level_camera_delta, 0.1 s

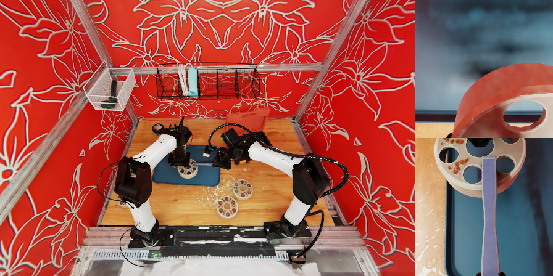R 19 733 433, -61 79 6, 11 1 99, 12. L -150 766 440, 0 100 0, 100 0 -7, 41. Camera 865, -2 77 64, 100 2 0

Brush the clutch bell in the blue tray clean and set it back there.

R514515502497502493488 L501499501501499499479
